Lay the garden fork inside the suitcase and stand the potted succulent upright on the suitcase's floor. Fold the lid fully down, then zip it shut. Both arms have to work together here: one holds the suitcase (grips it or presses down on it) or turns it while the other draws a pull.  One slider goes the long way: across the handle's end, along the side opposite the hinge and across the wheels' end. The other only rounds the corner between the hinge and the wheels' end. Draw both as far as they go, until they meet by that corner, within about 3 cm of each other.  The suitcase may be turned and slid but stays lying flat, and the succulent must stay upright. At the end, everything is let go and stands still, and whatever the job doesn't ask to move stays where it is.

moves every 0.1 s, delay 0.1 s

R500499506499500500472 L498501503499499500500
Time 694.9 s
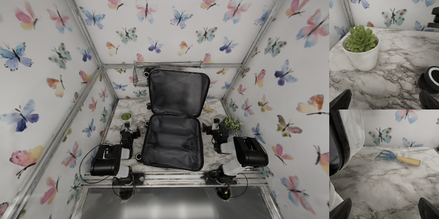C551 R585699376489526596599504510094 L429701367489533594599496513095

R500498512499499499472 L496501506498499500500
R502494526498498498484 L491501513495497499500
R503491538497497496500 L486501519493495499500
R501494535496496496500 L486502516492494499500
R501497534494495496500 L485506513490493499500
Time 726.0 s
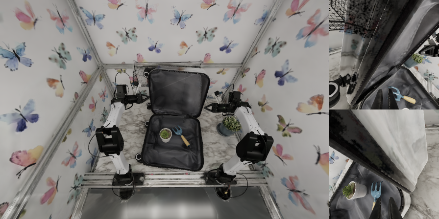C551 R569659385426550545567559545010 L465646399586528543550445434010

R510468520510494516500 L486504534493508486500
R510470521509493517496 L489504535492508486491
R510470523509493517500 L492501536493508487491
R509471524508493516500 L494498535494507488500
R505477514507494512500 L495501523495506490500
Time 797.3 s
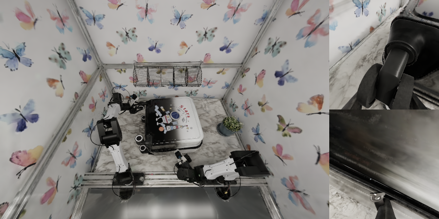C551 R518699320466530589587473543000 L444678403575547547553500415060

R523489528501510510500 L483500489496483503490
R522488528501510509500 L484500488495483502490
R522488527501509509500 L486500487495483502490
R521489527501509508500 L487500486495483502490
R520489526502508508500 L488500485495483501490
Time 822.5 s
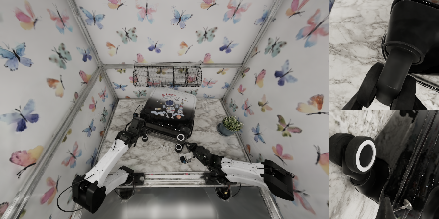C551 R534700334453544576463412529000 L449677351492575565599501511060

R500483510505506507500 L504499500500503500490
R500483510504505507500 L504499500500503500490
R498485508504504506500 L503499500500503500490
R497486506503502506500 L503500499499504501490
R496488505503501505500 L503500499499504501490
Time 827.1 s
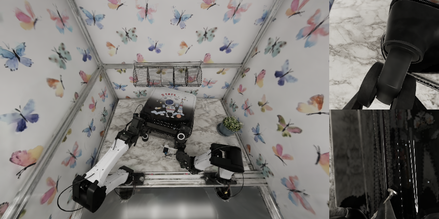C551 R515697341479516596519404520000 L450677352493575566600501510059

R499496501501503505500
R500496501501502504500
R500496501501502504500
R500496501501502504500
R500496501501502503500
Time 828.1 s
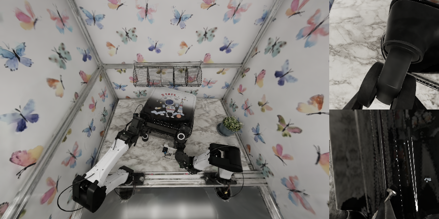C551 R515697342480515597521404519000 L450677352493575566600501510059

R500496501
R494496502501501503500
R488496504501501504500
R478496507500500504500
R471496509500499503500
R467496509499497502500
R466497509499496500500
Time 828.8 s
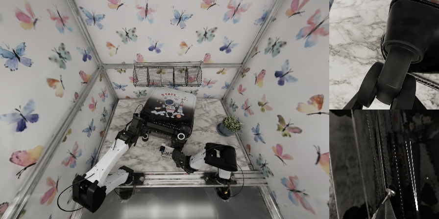C551 R509697343481514597525405518000 L450677351493575565600501510059

R466498510499494499500
R465498510499493498500
R464499510499491497500
R464499510499491496500
R463500511498490496500
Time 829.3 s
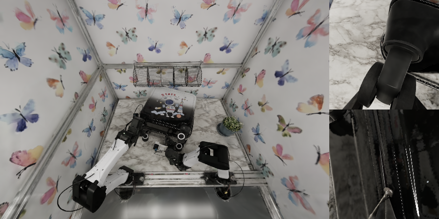C551 R498696347478513597525405519000 L450677351493575565600501510058

R463501511498490495500
R463501511498489495500
R463502511499489495500
R463503511499489495500
R463504511499489495500
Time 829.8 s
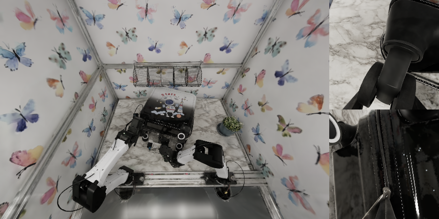C551 R484695351470514594524405521000 L450677351493575565600501509058

R464505511499489494500
R464506510499488494500
R465507510499488494500
R465507510498488494500
R475508507498490494500
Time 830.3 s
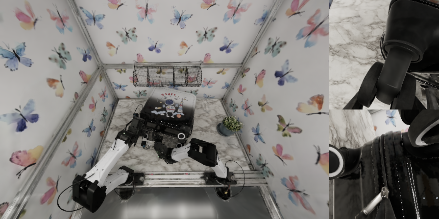C551 R472694355462513592523405523000 L450677352493575565600501509058

R477509506498491494500
R479510505499491494500
R482510504499492494500
R484511504499493493500
R485511503498493493500
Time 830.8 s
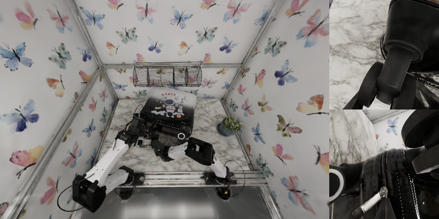C551 R466694356457512589522405524000 L450677352493575565600501509058

R486511503498493493500
R487512503498494493500
R488512502499494494500
R487512503499494494500
R488512502499494494500
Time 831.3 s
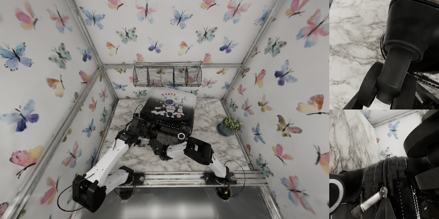C551 R462694358454512588521405524000 L450677352493575565600501509058

R488512502499494494500
R490513501499494494500
R491513501498494494500
R491513501498494494500
R491513501498494494500
R491513501498494494500
R491513501498494494500
R491513501498494494500
R491513501498494494500
R491513501498494494500
R491513501498494494500
R491513501498494494500
R491513501498494494500
R491513501498494494500
R497505499499497497500 L500500499500500500523
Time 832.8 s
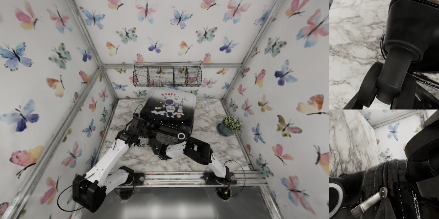C551 R461694358454512588521405524000 L450677352493575566600501509058

R503498497500500500500 L500500499500500500523
R508498492500499499500 L500500500500500500520
R513498487 L500492506504499499500
R524497479499497496500 L501480503506499499500
R530495470498495493500 L502473496506499499500
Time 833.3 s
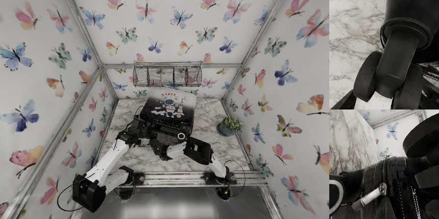C551 R464694357454511588522405524000 L450681349493579561600502508080

R521495474498495494500 L501473496506499499500
R518495470496497495500 L500465493504499498500
R519501467493498495500 L497461490502498498500
R522509466491499493500 L498462490
R523504467488501494500 L497464504498501496500
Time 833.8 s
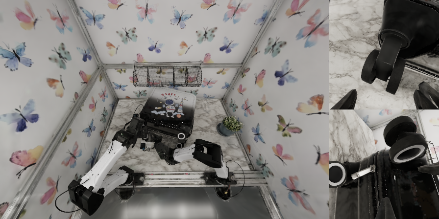C551 R472687345451512586524407527000 L452669346496577563600500506080

R524501470485504496500 L495469518493504493500
R525505474485505495500 L495474525492505493500
R525504481484506496500 L496480530492509492485
R525505489484506495500 L497484530492513491485
R524504494484506494500 L494485533493513491491
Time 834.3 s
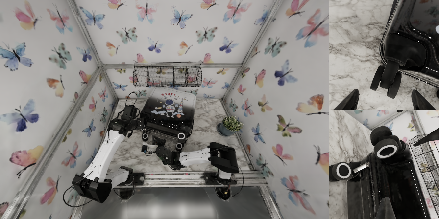C551 R476679338453519586533413537000 L448661354503583556599492507070

R521494499484506496500 L493488536494514490482
R521488503484507498500 L492493536494515489482
R522487507484507499500 L490495536494514489490
R525489512483507498500 L488501536495514489483
R527490515482506498500 L488506535495514489484
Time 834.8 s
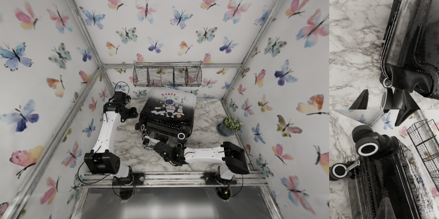C551 R481668340459528587545423546000 L441659369519587545598479500044

R525493513483504497500 L490508530496512489492
R525494512482504497500 L491512530496512489483
R526496512481503497500 L492516529496512489484
R526497512481503497500 L492518529497511489491
R530499514480503498500 L495524528496510488490
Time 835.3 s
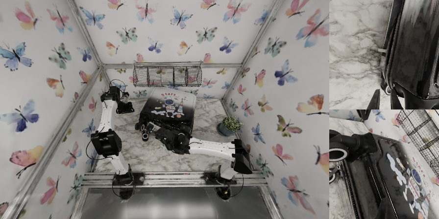C551 R488656351466538586559438551000 L435667384536587534593465492017

R532499513480503499500 L499527527495510488490
R530501510480502499500 L501525525496510489500
R531503508480502499500 L505528523496510489496
R531506507479502499500 L508531519495510489500
R530509507479502499500 L510531518495509489500
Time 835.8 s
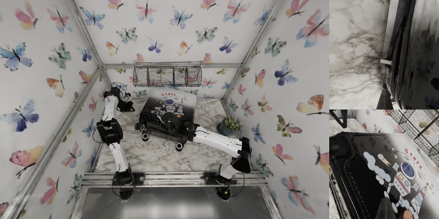C551 R496650360469547583568451554000 L434678393547585523588454487000

R531512508478502499500 L515533516494509490500
R530518507477502499500 L521534514494509490500
R528524506477501498500 L523532512494509490500
R529532508474502498500 L525528509495509491500
R530537511472502499500 L523525507495508492500
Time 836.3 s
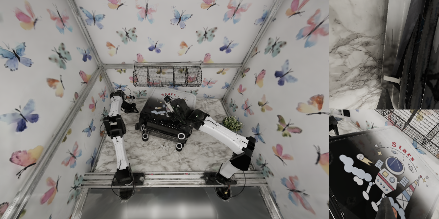C551 R508644371471557577579469553000 L440694400557581510582445484000

R523536505475501498500 L516516503497505494500
R524539503475500499500 L510507501498503495500
R524541502474500501500 L505502499499502496500
R519538499476499501500 L504501499500502496500
R521540501477500501500 L503501500500502496500
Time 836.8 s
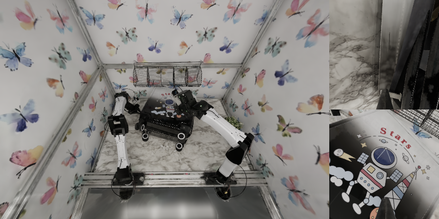C551 R518649381472567569584483551000 L443698401559580506580442483000

R517540498478499501500 L503502500500502496500
R514539496479498501500 L502502501500501497500
R511536494480498500500 L501503500
R508535489483497499500
R504533485485496499500
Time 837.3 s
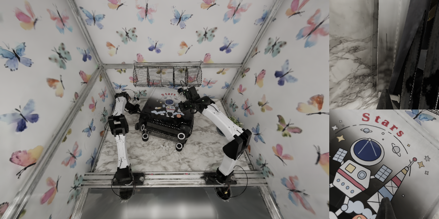C551 R525656388472575561588494547000 L445698401562578505578440481000

R502533483487496498500
R502535483487496498500
R502530483488497498500
R502526484490497498500
R502526484490497498500
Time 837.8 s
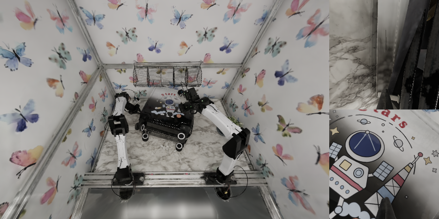C551 R525661388471576558587496549000 L445698400562578505577439481000

R503527483490497497500
R503524483490497497500
R503522483491497498500
R503520483491497498500
R504520482491497498500
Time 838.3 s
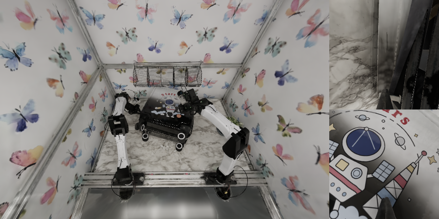C551 R525664388471577557587496549000 L444698401562578505577439481000

R504516482491497498500
R504515482491497498500
R504514482491497498500
R504514482491497498500
R505513483492497498500
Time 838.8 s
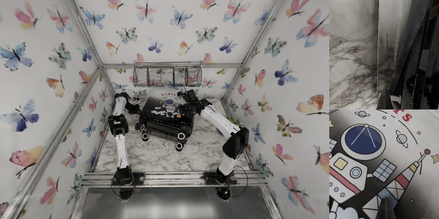C551 R524665387471577556587497549000 L444699401562578505577439481000

R505511485493498497500
R504510487493498497500
R503510491495499497500
R503509493496499497500
R502509494496499497500
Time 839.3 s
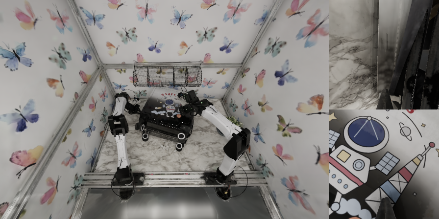C551 R525666385469579553586499550000 L444699401562578505577439481000

R503509496496500497500
R502508497497500498500
R502507498497500498500
R502507498497500498500
R502507498497500498500
R501507498
R500507499
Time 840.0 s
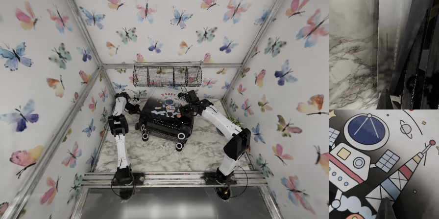C551 R525666384470580552586499551000 L444699401562578505577439481000

R500506499
R501506500
R500506500
R500506501
R500506501
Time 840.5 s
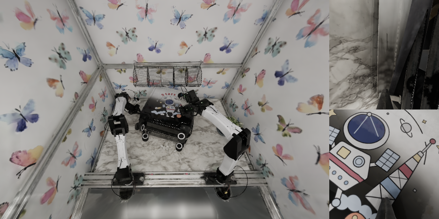C551 R526666384470580552586499551000 L444699401562578505577439481000

R500506501
R500505500
R499505500
R500505500
R500505501
R500505501 L508502498
R500505501 L516504495
R500505500 L520502494
R500505500 L520494498504501501500
R500505500 L514488500504500499500
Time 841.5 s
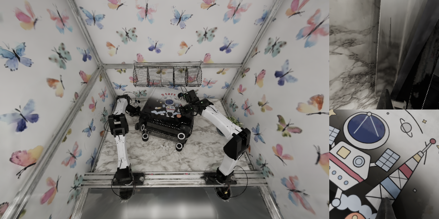C551 R526666384470580552586499551000 L447703397561579502578440485000

R500506501 L511486496501500495500
R500505501 L510486489498500493500
R500505500 L509486482496500493500
R500505500 L507486477495500493500
R500505500 L506484475496500494500
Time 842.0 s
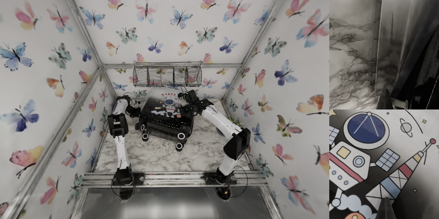C551 R526666384470580552586499551000 L446704394562579500578439489000

R500505501 L505484475498500495500
R500505500 L504484475499500496500
R500505500 L503484478500499497500
R500505500 L500487484
R500505500 L501490488502499498500
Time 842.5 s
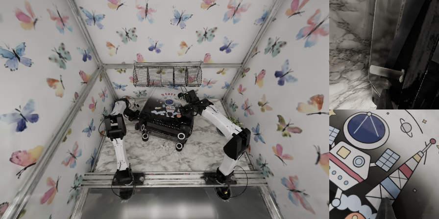C551 R526666384470580552586499551000 L446701384563578497577437494000

R500505501 L502492490502500499500
R500505500 L502493491503501499500
R500505500 L502493491502502499500
R499505500 L502493489501503500500
R500505500 L502493491501503500500
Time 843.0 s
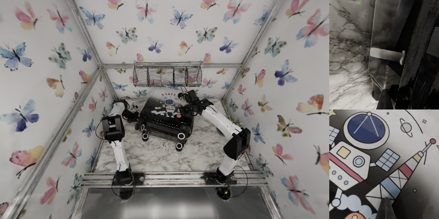C551 R526666384470580552586499551000 L445700381562578499578438494000

R500505501 L502493490502500499500
R500505501 L501493489502497499500
R500505500 L501493492502497498500
R500505500 L502493499503498498500
R500505501 L502494504503499498500
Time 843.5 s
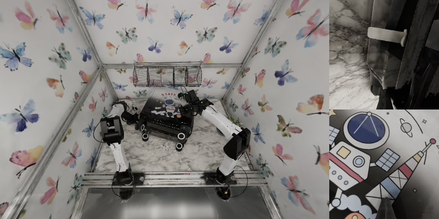C551 R526666384470580552586499551000 L445700376562579499579438495000

R500505500 L502495503502499498500
R500505500 L502495502
R500505500 L502494502
R500505500 L502495502
R500505501 L502495501
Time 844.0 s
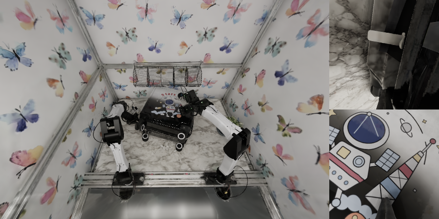C551 R526666384470580552586499551000 L445700377562578500578438495000

R500505500 L502496501
R500505500 L501497501
R500506500 L501498500
R500505500
R500505501
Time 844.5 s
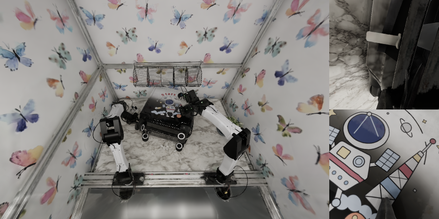C551 R526666384470580552586499551000 L445698377563578502578437495000

R500505500
R500505500 L499494505500500498500
R500506500 L497489511501499496500
R500505500 L498486521501498493500
R500505501 L499490529500498491500
R500505500 L502503531496497489500
R500505500 L505512531494497488500
R500505500 L507517528493496488500
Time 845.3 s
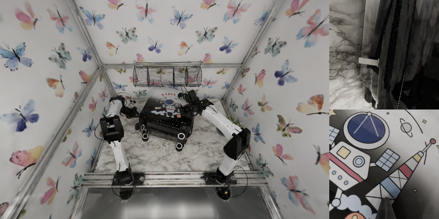C551 R526666384470580552586499551000 L445690388570571509572431492000

R500505500 L508517528494496488500
R500505500 L507515519494497491500
R500505501 L508520518495497493500
R500505501 L508524514495498494500
R500505500 L507526513496498496500
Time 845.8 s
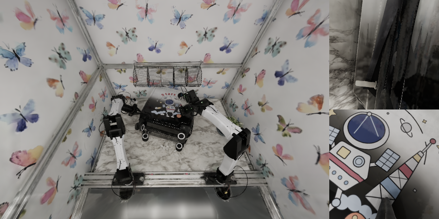C551 R526666384470580552586499551000 L447691397579560511561421498000

R499505500 L508528510496499498500
R500505500 L508529506496500500500
R500505501 L508529503496500500500
R500505501 L507529501496500500500
R500505501 L505526501496500501500
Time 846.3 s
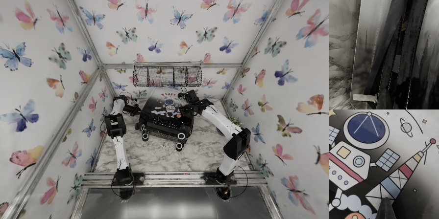C551 R526666384470580552586499551000 L450694399581557512558418498000

R500505500 L506525499496501502500
R500505500 L507523497496501503500
R500505500 L506521497496501503500
R500505501 L506518497496501503500
R500505500 L506513497497502503500
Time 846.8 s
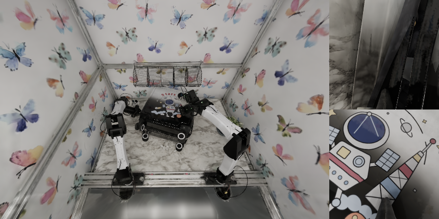C551 R526666384470580552586499551000 L450697399581557513558418500000

R500505500 L506513497497502503500
R500505500 L506513496497502503500
R500505500 L506513496497502503500
R500505501 L506512496497502502500
R500505501 L505510496497501502500
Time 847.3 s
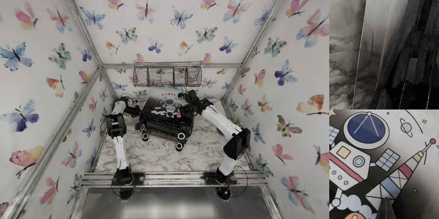C551 R526666384470580552586499551000 L450698399580559513559419499000

R500505500 L505508496497501501500
R499505500 L505506496496501500500
R499505500 L505502497497501499500
R500505501 L505501497497501498500
R500505501 L504501497497501498500
